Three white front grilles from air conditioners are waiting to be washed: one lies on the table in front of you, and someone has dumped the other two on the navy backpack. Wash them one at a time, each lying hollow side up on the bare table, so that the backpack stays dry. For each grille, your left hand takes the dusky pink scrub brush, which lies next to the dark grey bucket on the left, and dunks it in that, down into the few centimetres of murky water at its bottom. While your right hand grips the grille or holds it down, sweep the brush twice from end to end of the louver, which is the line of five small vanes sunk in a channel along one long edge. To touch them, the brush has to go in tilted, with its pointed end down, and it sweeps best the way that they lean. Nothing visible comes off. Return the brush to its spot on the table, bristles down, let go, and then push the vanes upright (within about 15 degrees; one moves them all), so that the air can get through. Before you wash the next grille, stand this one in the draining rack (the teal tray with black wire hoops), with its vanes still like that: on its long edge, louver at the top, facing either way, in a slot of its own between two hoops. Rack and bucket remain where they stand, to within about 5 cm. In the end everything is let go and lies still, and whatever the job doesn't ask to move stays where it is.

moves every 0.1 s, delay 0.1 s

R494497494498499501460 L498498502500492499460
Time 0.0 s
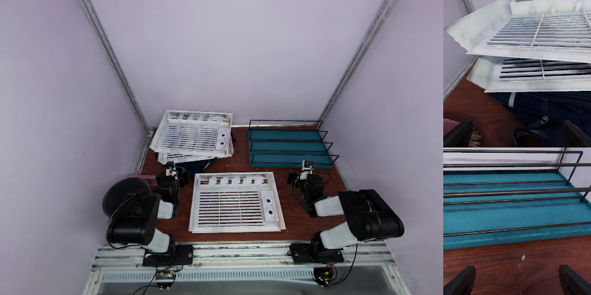C551 R596696371515538591599497485086 L433690369480529593598512517087

R489494488496498503460 L495496504500484498460
R484491483494498504470 L492493506500478497475
R482495479492498505488 L485492506500473496494
R483503476488499505494 L480495502499470496500
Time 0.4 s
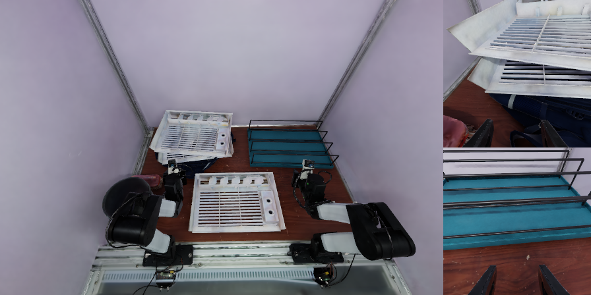C551 R591690368510538592599500490037 L434688372469529590595510530043

R485507475486500504500 L478499498498469497500
R486505475486500504500 L477501495498468497500
R486501476487500504500 L477501493498468498500
R486498475488500504500 L476501492498468498500
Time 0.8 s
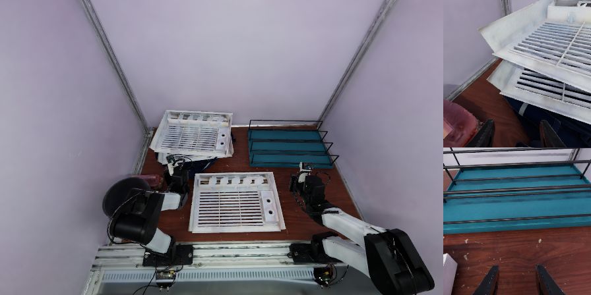C551 R586690361505546589600503493036 L431686373449531581586507551043

R485498474487500504500 L477500491499469499500
R485498472487500504500 L476501489499469500500
R486498471487500504500 L477502487499469500500
R486499470487500504500 L477502486499470501500
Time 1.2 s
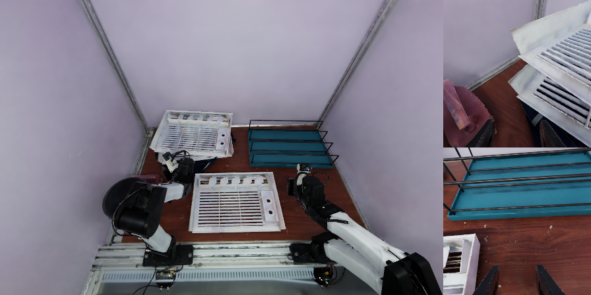C551 R578687353497554584600508498036 L425685373428533561566504575043

R487500469487501504500 L476501485499471502500
R487501469487501503500 L475502482499472503500
R488501469487501503500 L475502481499473503500
R488502469487501503500 L473501478499474504500
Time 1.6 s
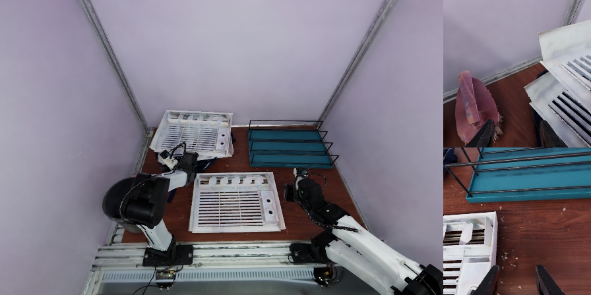C551 R572686345491562578599512501036 L421685373418534545549501587043

R489502470488502502500 L471500477498475505500
R490504472489502502500 L472498475498477506500
R493504475491503501500 L475497475498480506500
R497502480493503501500 L478496476497483507500
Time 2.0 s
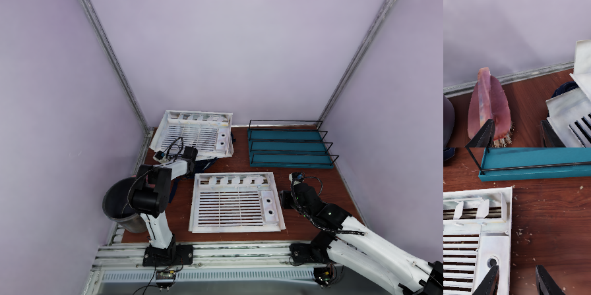C551 R566687336486571569599516504036 L415686371410534526528499596043

R500499488496504501500 L484495480497488507500
R501497492498504501500 L486495483496490507500
R500496494499503501500 L487494484496492506500
R498495494499502501500 L486493486497492506500
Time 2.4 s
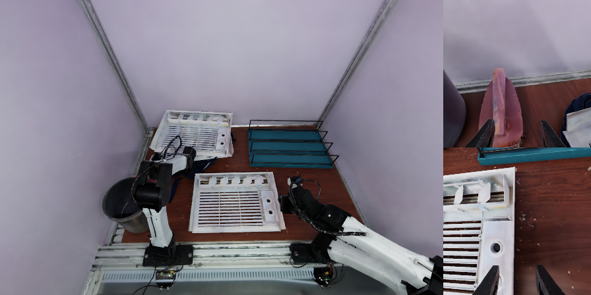C551 R564689331485575564598517503036 L412687367407534516516498599043

R498495494 L486493487496493506500
R498494494499502500500 L487493488496493507500
R498495495 L488493489496493507500
R500495496499503500500 L489493489495494507500
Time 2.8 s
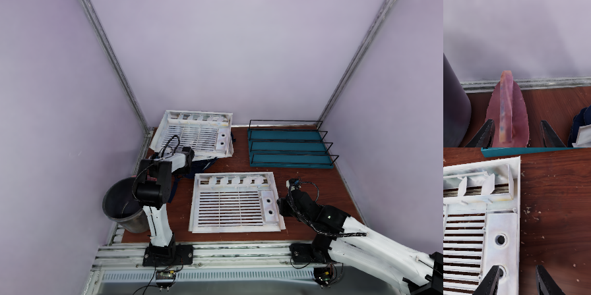C551 R562690328483576562598519504036 L409687365406533509508496600043

R501495498 L490492490495496506500
R503495500501503499500 L492492491494498506500
R503494502 L493492493494499506500
R503494502 L494492494495499506500
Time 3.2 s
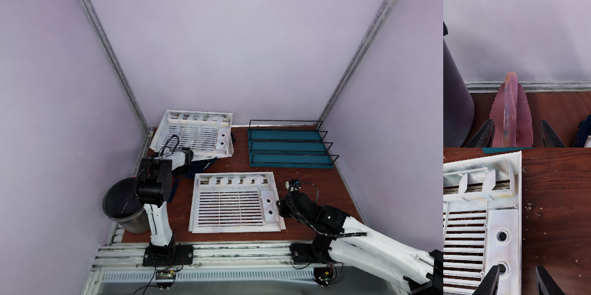C551 R562690327483577561598519503036 L408687364406533506505496600043

R503494502 L494492495495499506500
R503494502 L494492495495499506500
R502495502 L495493496495500505500
R502497502 L497496496496500504500
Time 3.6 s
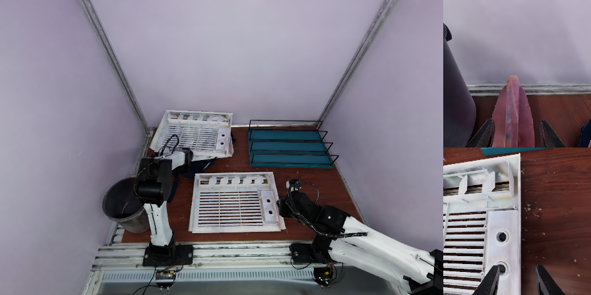C551 R562689327484577562598519503036 L407686364405531505504498600043

L499498498497500502500
hold
hold
hold
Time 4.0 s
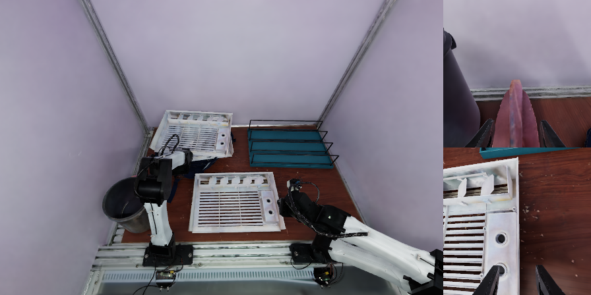C551 R562689327485576563598518502036 L407685363404528504504501600043

hold
hold
R498511505500499501500 L494511501
R497522510 L489521500
R496523509 L489520500
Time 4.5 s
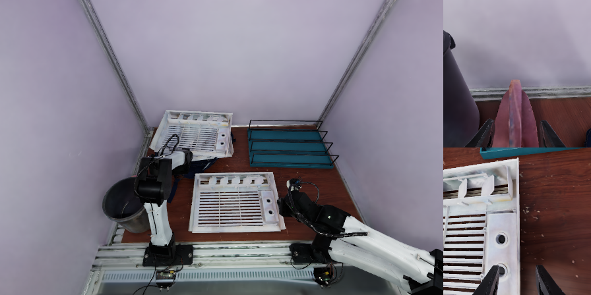C551 R562690329485576564598519501036 L405687363404528503504501600043

R495525506499497502500 L489522501
R491518505500496503500 L491521505
R492514504501497503500 L493518503
R492516503500497502500 L493517503
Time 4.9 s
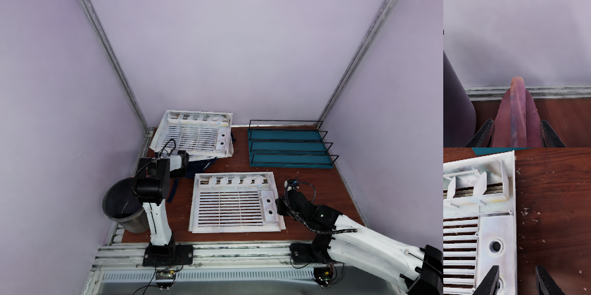C551 R562695331486576563598518500036 L402692362404529503503501600043

R494516502500497502500 L494515504
R495517501499497502500 L494515503
R496514500499497502500 L495513502
R496513500500498502500 L496510502
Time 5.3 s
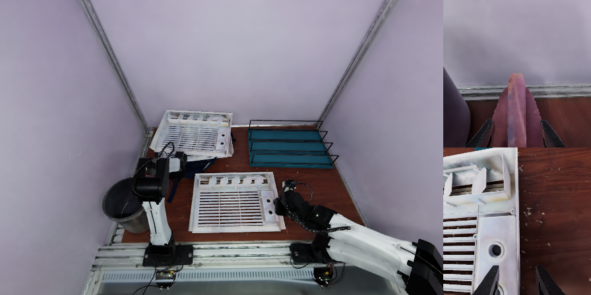C551 R561699332485576563598519501036 L400696363404529503503501600043

R496513500 L497509502
R496515500 L497509501
R497515500 L497510499
R497513500 L497509499
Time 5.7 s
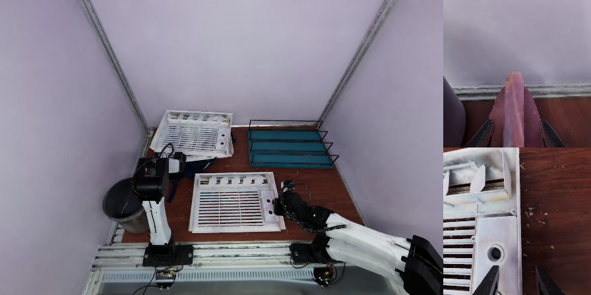C551 R560702333485576563598519501036 L399698363404528503504501600043

R498510499 L498507499
R498508498 L499505500
R499506498 L499505499
R500507497 L499505499
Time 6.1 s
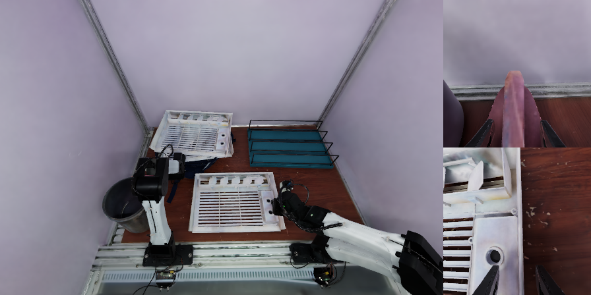C551 R559703333485576563598519501036 L399698364404528504504500600043

R501508496 L500505498
R501508496 L500504499
R500507496 L500502500
R499503498
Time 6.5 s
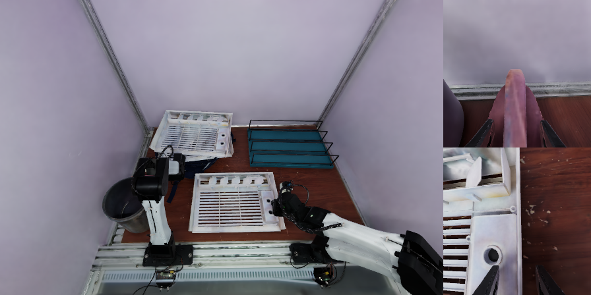C551 R560705332484577562598519502036 L398699363404528504504501600043

hold
hold
hold
hold
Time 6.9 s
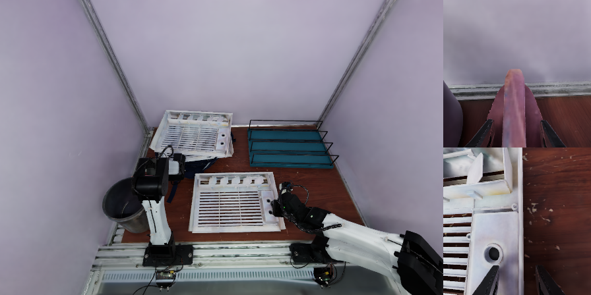C551 R559705332483576562598520503036 L398699363404528504504501600043

hold
R501500500500500500464 L500500499500499500460
R501500500500500500464 L500500499500499500460
R500500500500500500486 L500500500500499500480
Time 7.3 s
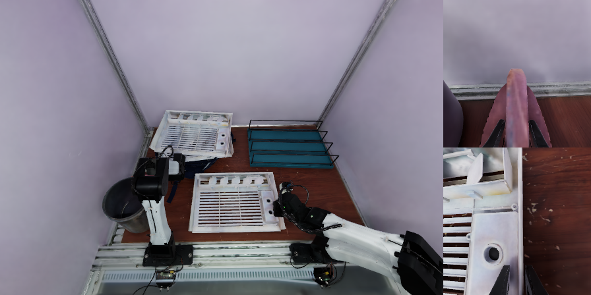C551 R559705332483576562598519503009 L398699363404528504504501600019

L500500501500500500483
L500500501500500500482
L500500501500500500482
L501485501
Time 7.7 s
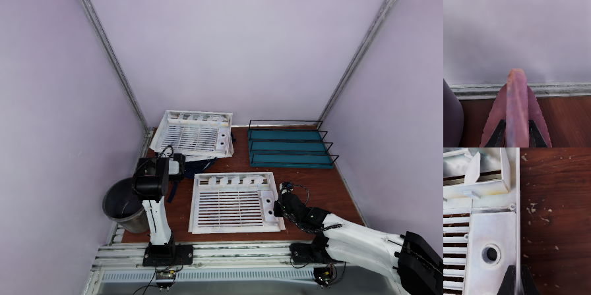C551 R560705332483576562598519503004 L398700363404528504504500600019

L503470501500501499490
L502471502
L507460505503504498490
L511452508503507496490
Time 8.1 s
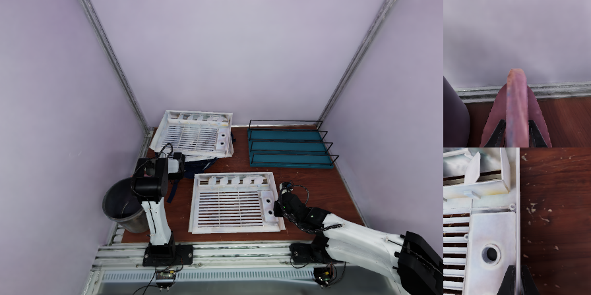C551 R560705332483576562598519503004 L398696362404529502504505600019

L514445510502509495490
L512455509503508496490
L514456509501510496490
L515457507499511495490
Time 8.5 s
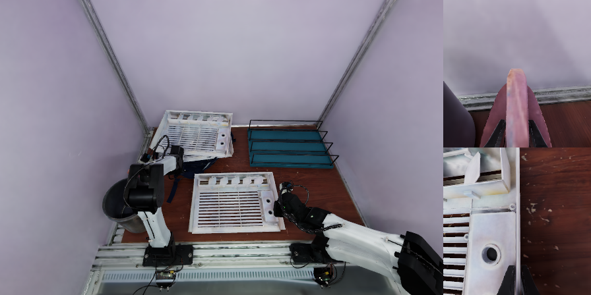C551 R560705332483576562598519503004 L400683364406533508510504599019

L517450508499513494490
L514456508501510496490
L512454506501511495490
L512455503499513494490
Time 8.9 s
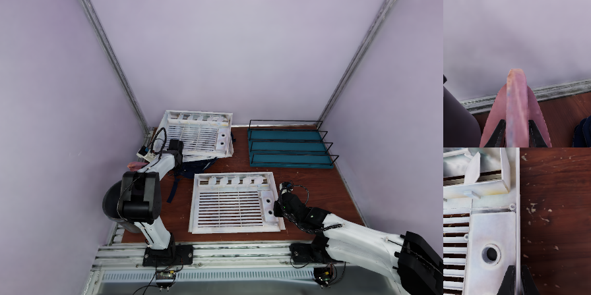C551 R560705332483576562598519503004 L403672365409537515519506598019

L513449502499515493490
L512455503502512495490
L511454499502513495490
L511456493499515494490
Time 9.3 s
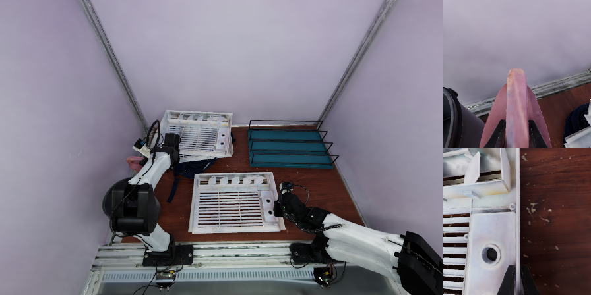C551 R560705332483576562598519503004 L405663365412543522528509596019

L510453490499517493490
L508449483500518492490
L506452476500519492490
L504464478499516494490
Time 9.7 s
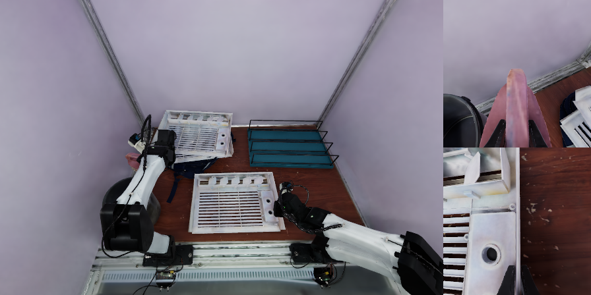C551 R560705332483576562598519503004 L407650359420551533544511589019

L503470475498515494490
L504474475498516494490
L504474469499517493490
L504471465500517493490
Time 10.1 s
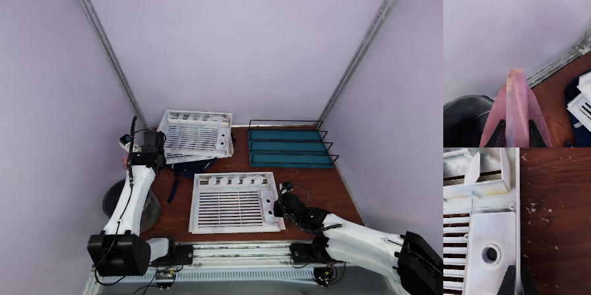C551 R560705332483576562598519503004 L406645349428558538555514583019

L505473464500518494490
L506477465500519494490
L507481466499519494490
L509482467500519495490
